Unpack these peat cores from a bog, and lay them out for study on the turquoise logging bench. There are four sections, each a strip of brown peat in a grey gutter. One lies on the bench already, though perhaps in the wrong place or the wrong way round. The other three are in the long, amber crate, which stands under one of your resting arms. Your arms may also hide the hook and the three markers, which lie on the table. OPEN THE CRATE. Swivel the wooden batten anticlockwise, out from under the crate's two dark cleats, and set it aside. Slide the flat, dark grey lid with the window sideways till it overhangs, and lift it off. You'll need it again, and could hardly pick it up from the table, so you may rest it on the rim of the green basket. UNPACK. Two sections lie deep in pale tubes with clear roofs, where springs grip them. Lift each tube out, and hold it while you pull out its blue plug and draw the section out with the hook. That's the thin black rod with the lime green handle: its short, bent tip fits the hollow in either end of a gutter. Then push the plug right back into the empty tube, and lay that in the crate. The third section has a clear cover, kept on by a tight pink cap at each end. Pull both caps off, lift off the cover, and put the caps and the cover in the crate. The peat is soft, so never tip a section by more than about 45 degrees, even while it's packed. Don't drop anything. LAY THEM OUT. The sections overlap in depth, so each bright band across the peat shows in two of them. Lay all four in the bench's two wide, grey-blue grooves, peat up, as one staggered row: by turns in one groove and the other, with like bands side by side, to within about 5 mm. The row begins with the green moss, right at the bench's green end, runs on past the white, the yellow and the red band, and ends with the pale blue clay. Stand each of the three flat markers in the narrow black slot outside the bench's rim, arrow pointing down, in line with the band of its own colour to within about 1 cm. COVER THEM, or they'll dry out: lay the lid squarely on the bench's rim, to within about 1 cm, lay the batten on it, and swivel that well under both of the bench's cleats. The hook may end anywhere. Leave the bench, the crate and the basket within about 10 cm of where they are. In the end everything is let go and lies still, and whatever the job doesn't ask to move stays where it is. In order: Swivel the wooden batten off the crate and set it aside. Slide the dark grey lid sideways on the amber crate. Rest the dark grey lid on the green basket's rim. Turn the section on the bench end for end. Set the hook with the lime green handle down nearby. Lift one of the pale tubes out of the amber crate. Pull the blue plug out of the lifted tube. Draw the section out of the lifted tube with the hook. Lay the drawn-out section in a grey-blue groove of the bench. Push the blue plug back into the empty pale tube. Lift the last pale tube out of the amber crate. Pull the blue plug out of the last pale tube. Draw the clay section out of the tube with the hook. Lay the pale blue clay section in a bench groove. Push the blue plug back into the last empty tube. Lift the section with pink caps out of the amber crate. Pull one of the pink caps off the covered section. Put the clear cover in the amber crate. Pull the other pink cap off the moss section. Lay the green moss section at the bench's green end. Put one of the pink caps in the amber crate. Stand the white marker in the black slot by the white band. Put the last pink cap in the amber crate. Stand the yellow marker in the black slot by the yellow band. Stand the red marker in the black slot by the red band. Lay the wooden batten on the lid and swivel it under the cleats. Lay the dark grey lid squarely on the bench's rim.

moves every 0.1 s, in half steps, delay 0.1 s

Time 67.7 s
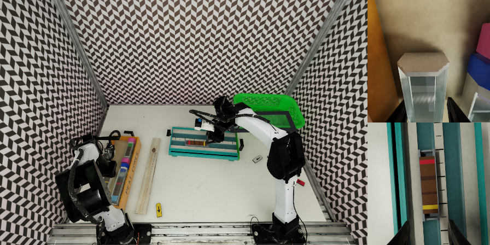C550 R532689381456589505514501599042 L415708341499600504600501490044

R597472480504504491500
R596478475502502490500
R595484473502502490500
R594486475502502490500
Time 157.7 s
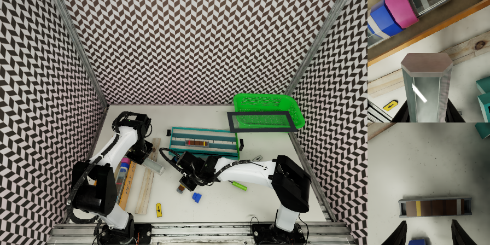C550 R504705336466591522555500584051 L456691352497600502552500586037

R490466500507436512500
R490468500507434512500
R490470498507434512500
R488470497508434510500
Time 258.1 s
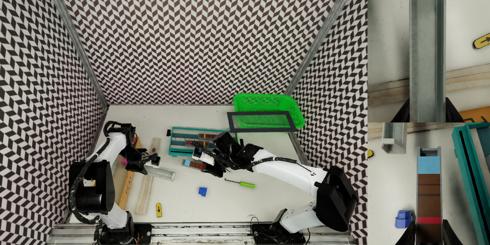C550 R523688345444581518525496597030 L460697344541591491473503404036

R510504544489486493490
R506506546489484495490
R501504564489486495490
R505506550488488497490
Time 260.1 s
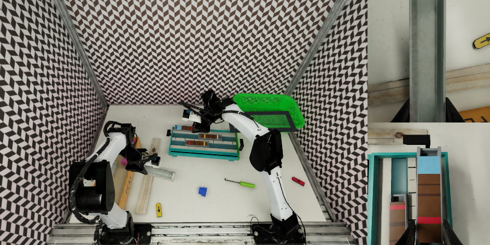C550 R513689396446583512511493599030 L460697344541591491473503404036

R493546488484496498490
R493544488486496499490
R490542489485496501490
R490540491487496501490
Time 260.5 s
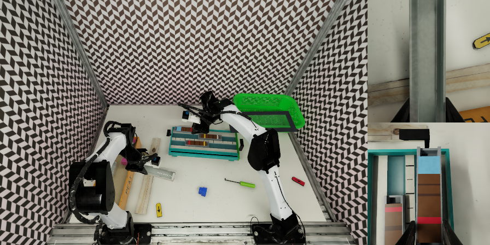C550 R513692396447584510511494599030 L460697344541591491473503404036

R490536491487496501490
R490532489487496501490
R490526489489496502490
R493524488489496502490
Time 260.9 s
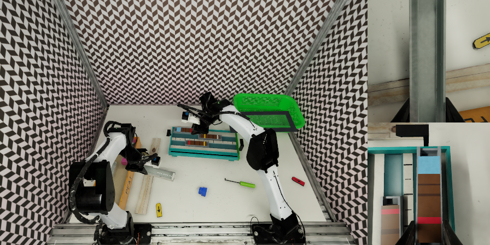C550 R513694397447584510511495599030 L460697344541591491473503404036

R493524486489496502490
R493524486489496502490
R493522486489496502490
R494516488492496500490
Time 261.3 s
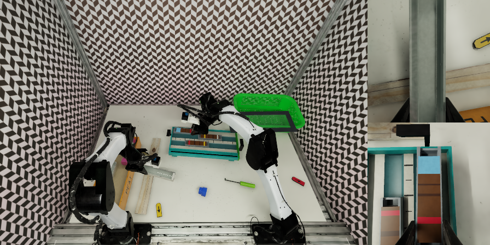C550 R512695397446584508510497599030 L460697344541591491473503404036

R498508491494498501490
R499500494
R499496494
R501496496
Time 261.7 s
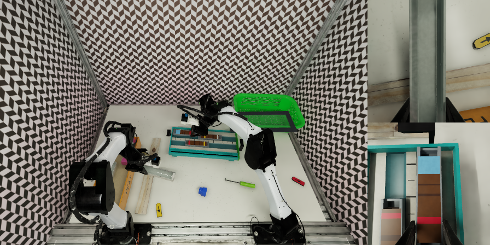C550 R512697396446584505509500600030 L460697344541591491473503404036

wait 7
R500504498502498500490
R500510498
R498508500
R495500505505498503490
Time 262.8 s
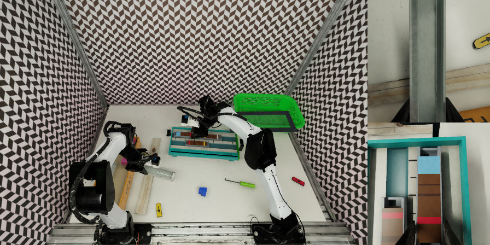C550 R512700394447585502509503600030 L460697344541591491473503404036

R494498507507498504490
R494502507507498504490
R497504505505498503490
hold
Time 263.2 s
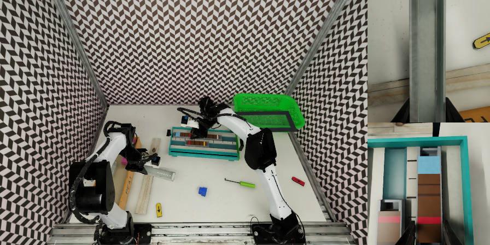C550 R512701395445584503508501600030 L460697344541591491473503404036

hold
hold
R504500501
R504500501
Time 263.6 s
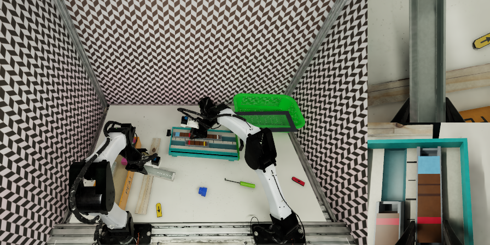C550 R511701395444583504507500600030 L460697344541591491473503404036

R504500501
R504500501
R504500501
R504500501
R504500501
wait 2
R502500500500500498514
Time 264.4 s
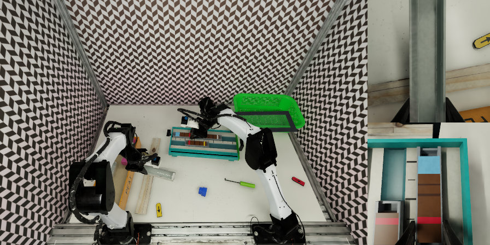C550 R511701395445583504507500600030 L460697344541591491473503404036

R502500499500500500513
R502500500500500500510
R498498500
R498496501
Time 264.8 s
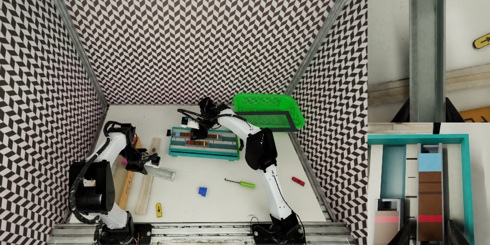C550 R512702395446584504507500600041 L460697344541591491473503404036

R498496501
R498490501
R498484501
R498474501
R497464503
R495450503
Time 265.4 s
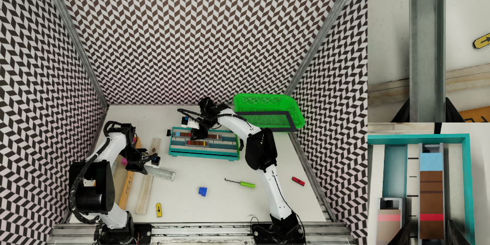C550 R512701394446584504507500600041 L460697344541591491473503404036

R498444501
R503450488499502504500
R508460475499502506500
R516464448498504510505
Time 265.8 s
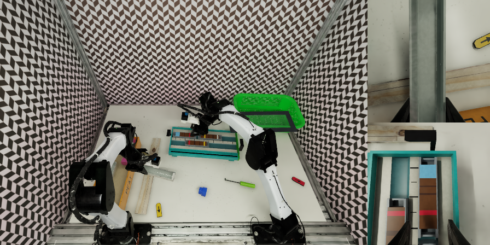C550 R512693395445583506507498600041 L460697344541591491473503404036

R519460435498506516505
R507464454502506517500
R501464461505506522505
R500478457507508524505
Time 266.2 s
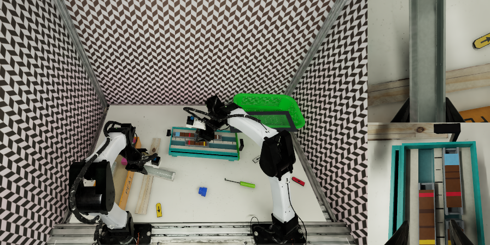C550 R517688384443582506509500600047 L460697344541591491473503404036

R512492433500508525500
R499486459501506521500
R494480464507506524505
R495486458506506526505
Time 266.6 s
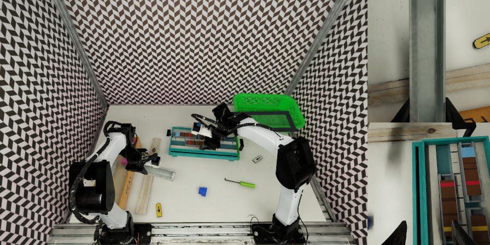C550 R521687373438578508512500599052 L460697344541591491473503404036

R510504430502508525500
R500492457503506521500
R496490464507506522500
R497496460507506524500
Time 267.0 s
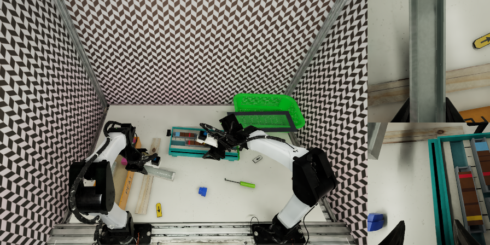C550 R525687362433573511515499599055 L460697344541591491473503404036

R509512434503508523500
R500502455501506521500
R497496462505506524500
R497502460507506524500
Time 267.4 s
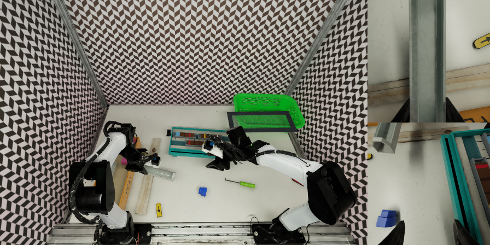C550 R528690352429569514518499598055 L460697344541591491473503404036

R507518436503506523500
R500506457501504521500
R496504464505506524500
R495512462507508524500
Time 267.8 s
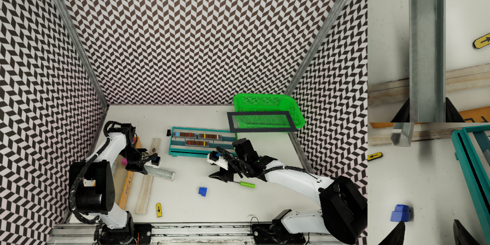C550 R531693342424563517521499598055 L460697344541591491473503404036

R504528439505508524500
R498512463504506519500
R492510480508508520500
R489512487508510520500
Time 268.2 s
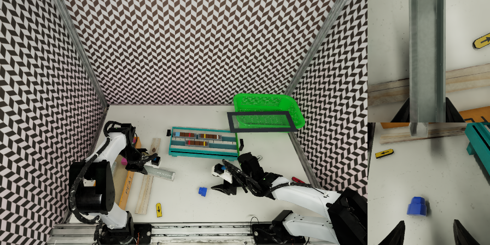C550 R533699331420557518522500598055 L460697344541591491473503404036

R491526475506510518500
R492520480506510518500
R489504495508510518500
R486500507508510516500
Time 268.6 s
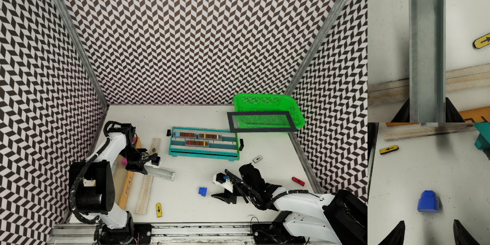C550 R534705325418553520524500597055 L460697344541591491473503404036

R483502512507508514500
R483504512506508512500
R483504512504508511500
R485502513504506509500
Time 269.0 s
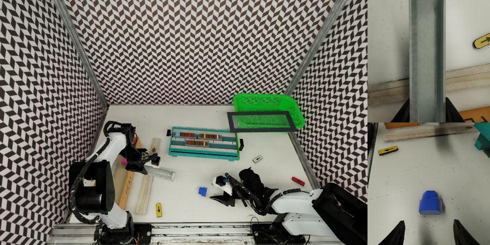C550 R532708324416550522525500597055 L460697344541591491473503404036

R485502511504506509500
R488502509504506509500
R490500508503504507500
R491496510503506507500
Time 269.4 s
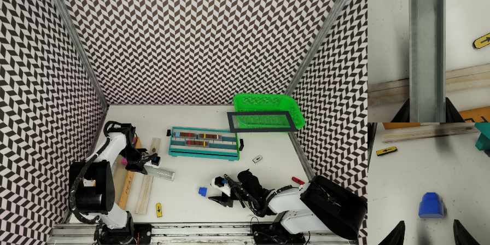C550 R531710324416549523526499597055 L460697344541591491473503404036

R493492511503504507500
R494496509501504504500
R497500505
R497500505
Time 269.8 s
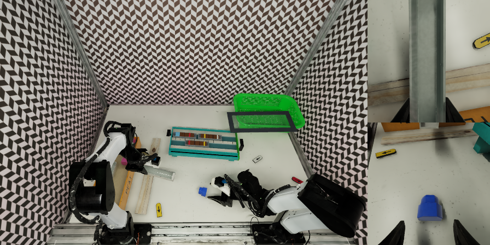C550 R530709325415547524527498596055 L460697344541591491473503404036

R497500505
hold
hold
hold
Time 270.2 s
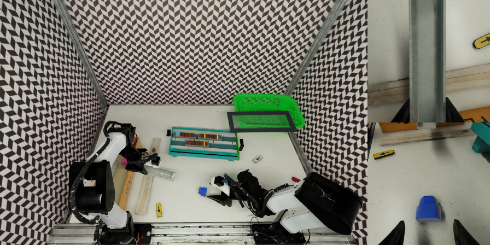C550 R530709325415547525528499596055 L460697344541591491473503404036

hold
hold
hold
R494510499
R486520499
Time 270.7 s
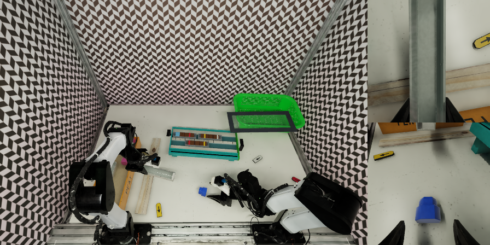C550 R530709326415546525528499596055 L460697344541591491473503404036

R483524502
R481516510
R480500516506502508500
R477494517508502508500
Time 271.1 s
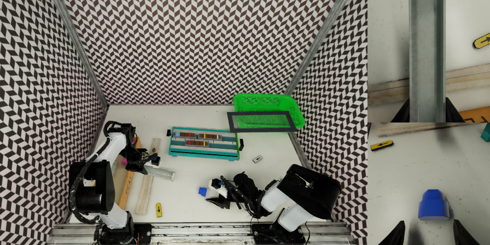C550 R529715324417550523527501596055 L460697344541591491473503404036

R477492517508502508500
R478494515506502508500
R480496514504502507500
R485496513505500505500
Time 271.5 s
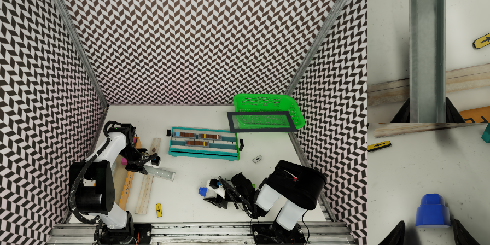C550 R527717325416549524528500596055 L460697344541591491473503404036

R487492511505500505500
R489490510505500505500
R492492508
R494494507
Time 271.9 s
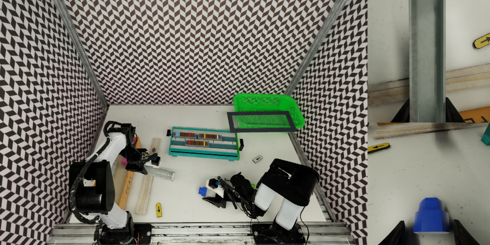C550 R525717326415547525528500596055 L460697344541591491473503404036

R494494507
R497496505
hold
hold
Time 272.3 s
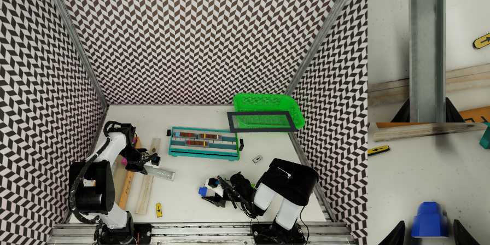C550 R525716326415546525528499596055 L460697344541591491473503404036

hold
hold
hold
R500500500500500500470
R500500500500500500470
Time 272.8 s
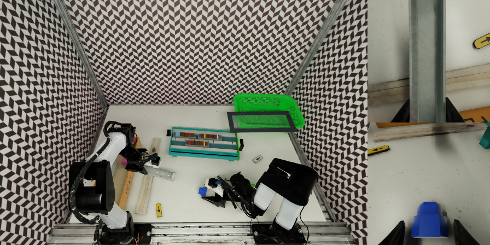C550 R525716326415546525528499596049 L460697344541591491473503404036

R500500500500500500483
R500500500500500500489
R500500500500500500489
R500500500500500500489
R500488500
R500476500
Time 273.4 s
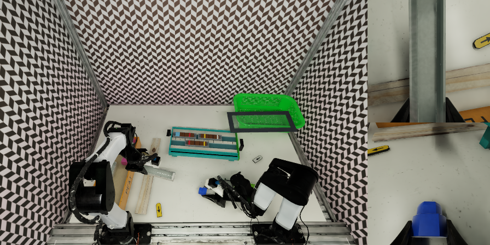C550 R525716326415546525528499596037 L460697344541591491473503404036

R496464501
R491460502
R483458502
R475456500493498494490
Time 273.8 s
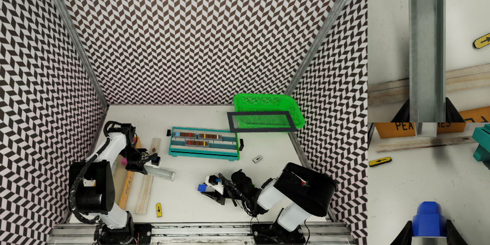C550 R523709328413543526528497596037 L460697344541591491473503404036

R460454505494498492490 L507500497
R451460509492500492490 L511500496
R454476506490500489490 L515500495
R460490505490502489490 L515500495
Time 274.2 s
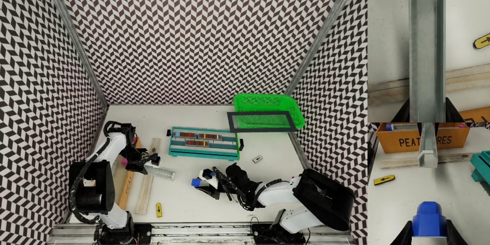C550 R515699330412541525525496597037 L461697344541591491473503404036

R466498506492502492490 L516500493
R468500507494502492490 L514500493
R472502506493502494490 L512500493
R476498505495502495490 L510500492
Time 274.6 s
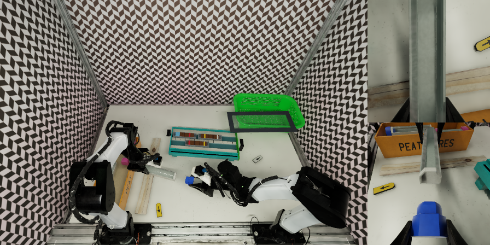C550 R508697332413544523525498597037 L462698344541591491473503404036

R481496504 L510500492
R483496504 L511500490
R485498503 L511500490
R489500502 L513500489
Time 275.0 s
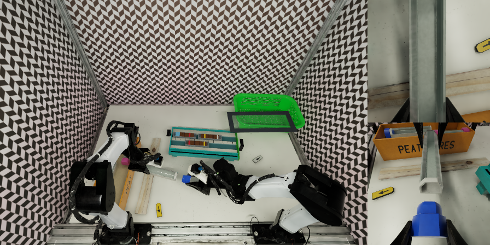C550 R505696332413544523525498597037 L463698344540591491473502404036

R494502499 L517500488
R497502497 L520500486
R497500497 L515500487
L509498490
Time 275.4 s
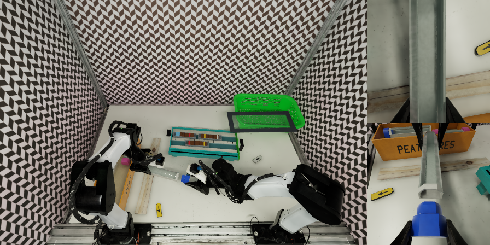C550 R505696333414545523525498597037 L465698344540591490473502404036

L506498491
L506498491
L506498491
L506498493
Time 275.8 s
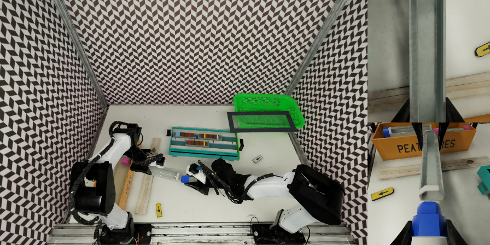C550 R504696332414546523525499597037 L465698343540591491473502404036

L503498495
hold
hold
hold
